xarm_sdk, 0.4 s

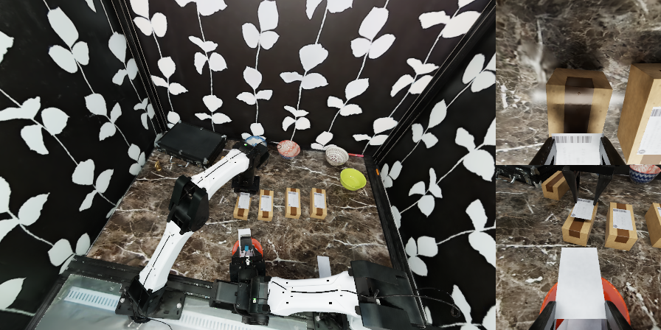R 157 20 104, 87 13 -48, 16 -99 3, 40. L 386 42 74, -2 1 -100, -4 -100 -1, 40. Camera -61 19 797, 64 2 -77, 7 -100 3
right.set_servo_cartesian([156.8, 20.3, 103.9, 176.6, -61.1, 12.1])
right.set_gripper_position(371)
left.set_servo_cartesian([385.9, 41.7, 74.1, -179.3, 1.3, -2.4])
left.set_gripper_position(373)

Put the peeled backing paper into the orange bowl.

right.set_servo_cartesian([136.4, 6.2, 105.6, 177.6, -54.9, 10.9])
right.set_gripper_position(257)
left.set_servo_cartesian([391.2, 42.4, 63.5, -179.8, 0.8, -7.0])
left.set_gripper_position(257)
